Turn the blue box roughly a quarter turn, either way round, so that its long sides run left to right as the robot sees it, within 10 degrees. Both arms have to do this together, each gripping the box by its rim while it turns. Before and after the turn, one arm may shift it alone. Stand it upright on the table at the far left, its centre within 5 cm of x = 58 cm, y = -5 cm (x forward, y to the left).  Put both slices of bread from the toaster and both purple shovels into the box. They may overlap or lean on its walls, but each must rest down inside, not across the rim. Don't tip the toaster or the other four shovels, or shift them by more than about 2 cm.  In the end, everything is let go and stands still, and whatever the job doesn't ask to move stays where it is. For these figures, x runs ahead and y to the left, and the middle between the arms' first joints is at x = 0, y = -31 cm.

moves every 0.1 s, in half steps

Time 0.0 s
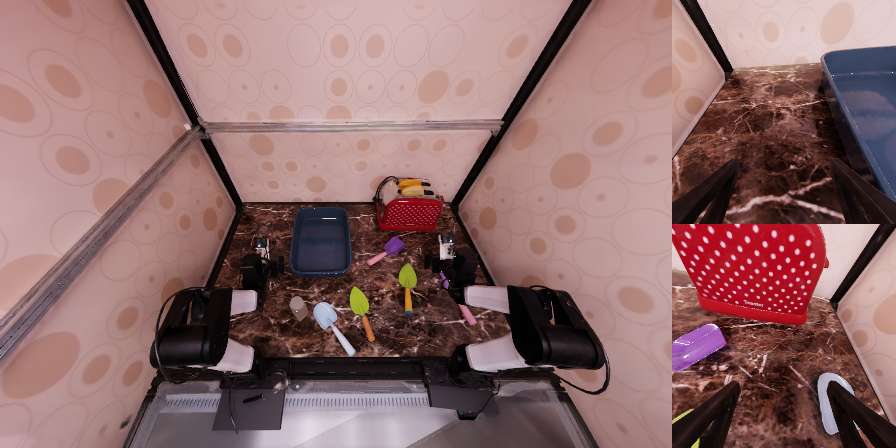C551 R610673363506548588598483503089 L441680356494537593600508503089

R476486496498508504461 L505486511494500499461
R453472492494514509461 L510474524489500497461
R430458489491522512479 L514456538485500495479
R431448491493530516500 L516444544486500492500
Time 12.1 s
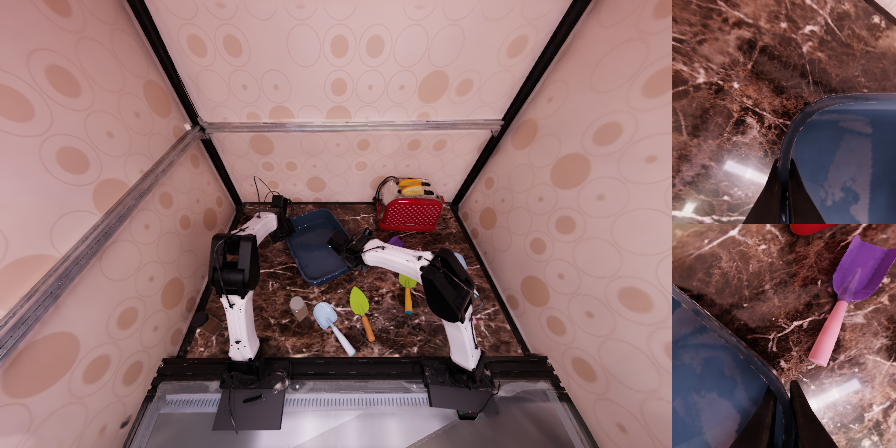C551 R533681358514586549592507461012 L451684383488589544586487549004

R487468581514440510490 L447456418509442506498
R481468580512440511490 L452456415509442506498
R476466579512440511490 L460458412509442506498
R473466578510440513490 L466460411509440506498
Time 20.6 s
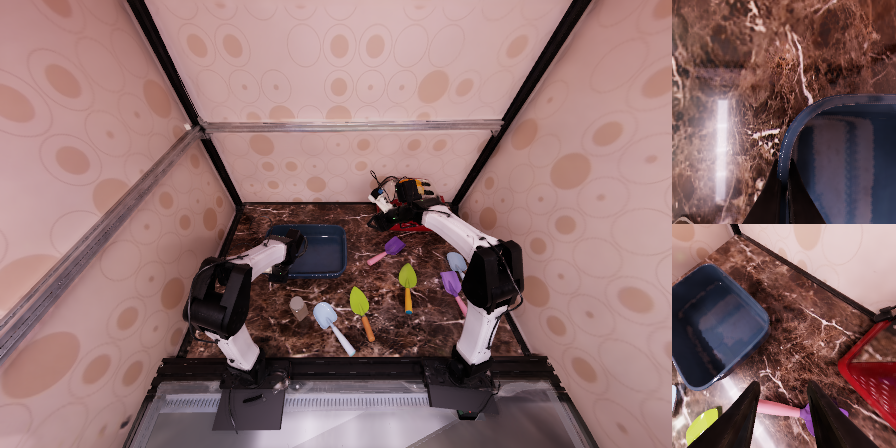C551 R544652386444573538568514572048 L449685340449586510499488599004

R585438508523504502500
R595440502521502503500
R585450504520506502500
R587448507520506502500
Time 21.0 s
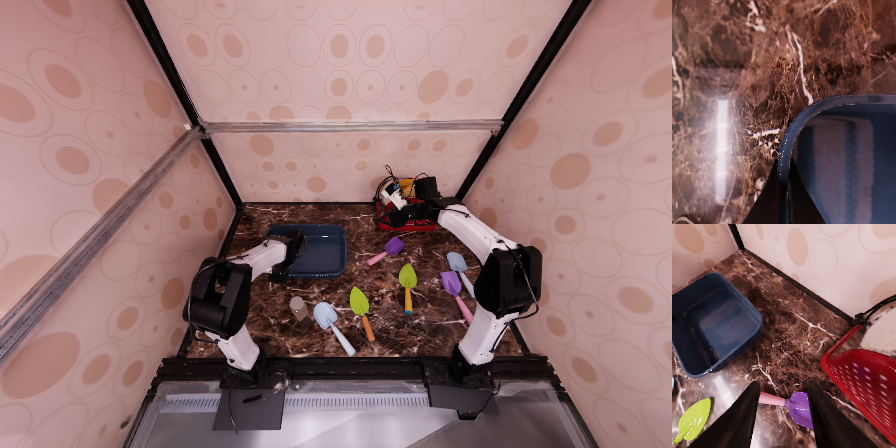C551 R555646387441568542566511574048 L449685340449586510499488599004

R587448507520504502500
R596448507521502503500
R583454505517504501500
R586454506518504503500
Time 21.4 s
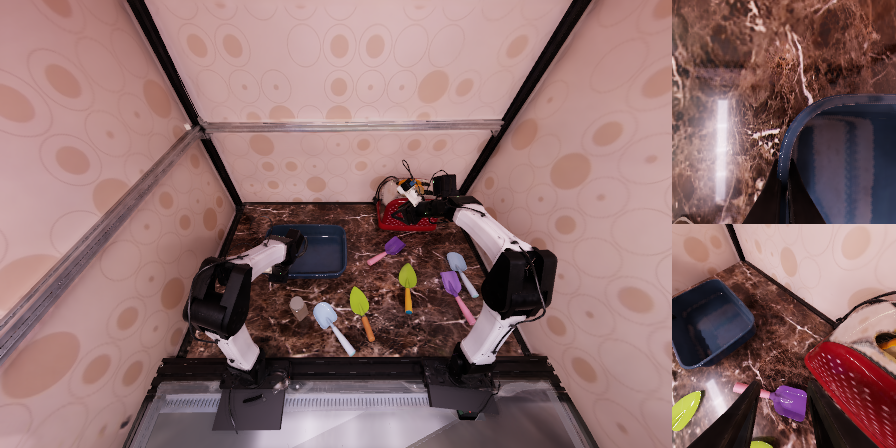C551 R566642389437563546564508576048 L449685340449586510499488599004

R585456508518502503500
R593452513521500503500
R581458513517504501500
R581462520517504501500
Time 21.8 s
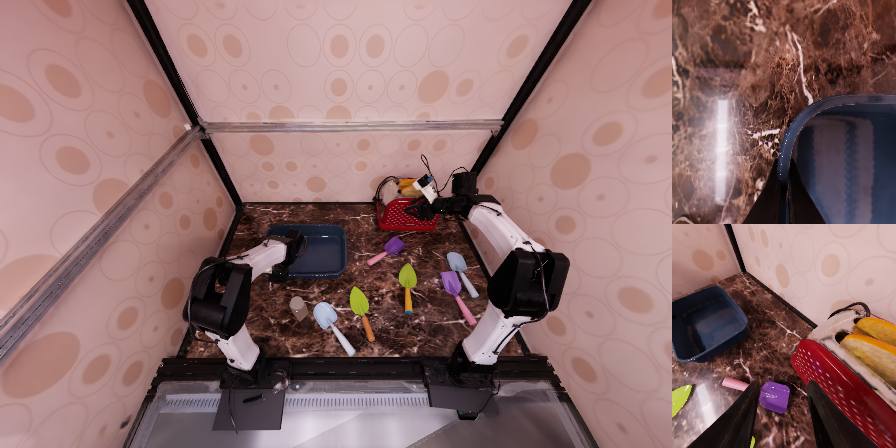C551 R577636391434556550562503578048 L449685340449586510499488599004

R579476524513502502500
R588482532511500503500
R579494524506504501500
R580498523506504501500
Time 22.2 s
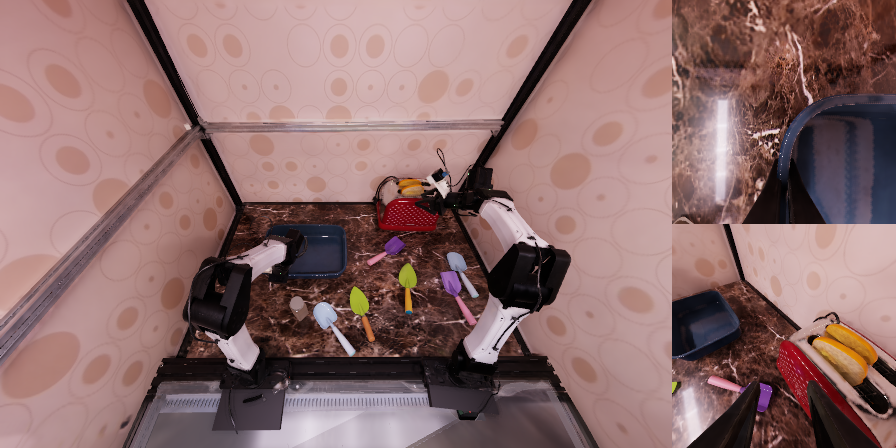C551 R587632396431549553560499580048 L449685340449586510499488599004

R579496524507502503500
R588490535509500504500
R574498525504504502500
R575504526502504503500
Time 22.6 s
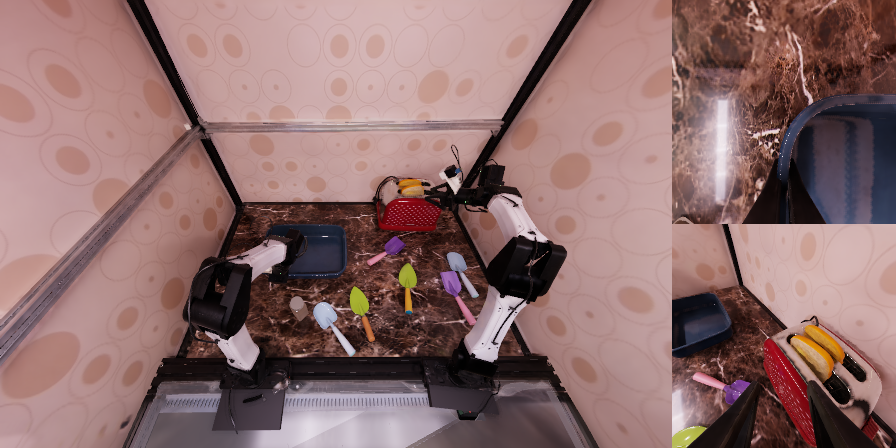C551 R597630401428544554558495581048 L449685340449586510499488599004

R570504530503502505500
R575502541508500505500
R565510528
R544520522497502502500
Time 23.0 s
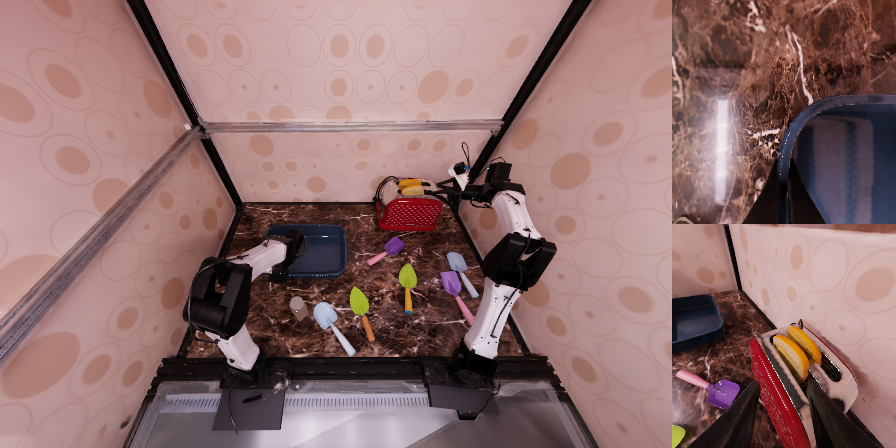C551 R605630408425537554555490583048 L449685340449586510499488599004

R519522519494502501500
R506524522494502501500
R501526521493504500500
R500526519493504500500
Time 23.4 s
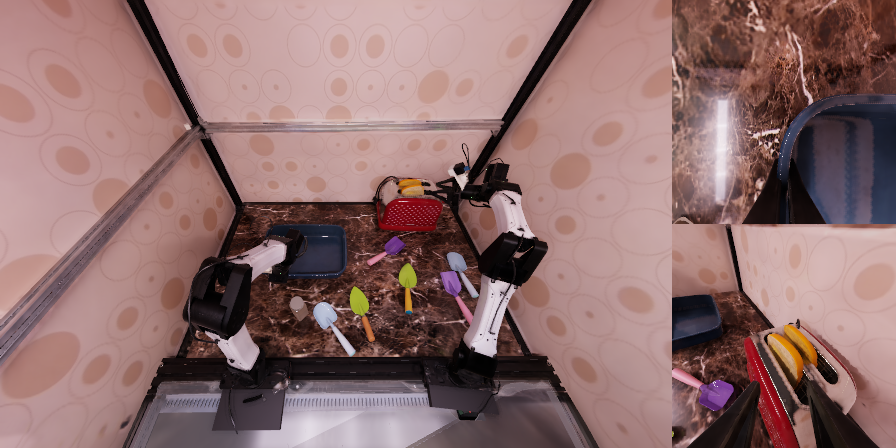C551 R605633411423536553553490584048 L449685340449586510499488599004

R502520518493504500500
R506516517494506499500
R508516516493506500500
R507520515492506498500
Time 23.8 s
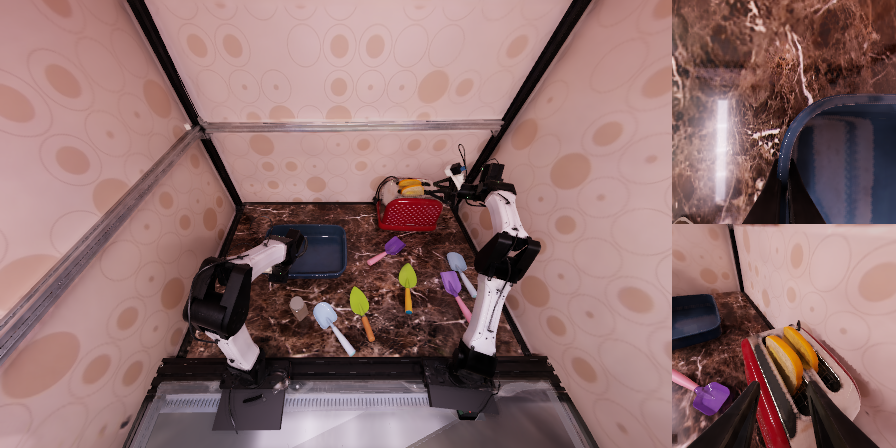C551 R604634414422534552551489585048 L449685340449586510499488599004

R507518515492508498500
R508518509490508499500
R510516505488508500500
R515516505490510499500
